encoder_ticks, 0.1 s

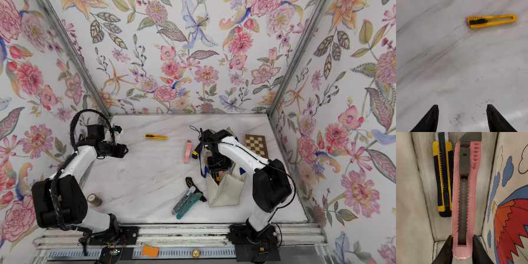R joints 31 98 80 -76 8 28, 255 -171 116, 2 -16 -99, 8 -98 16, 24. L joints 11 86 62 -36 13 20, 369 337 127, 53 -14 -83, -23 -97 1, 60. Camera -138 -58 873, 64 -1 -77, -1 -100 0
2404,3160,2955,1178,2144,2362,24,2168,3026,2748,1644,2193,2279,60

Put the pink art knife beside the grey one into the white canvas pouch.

2394,3171,2926,1197,2150,2359,23,2168,3026,2748,1644,2193,2279,59
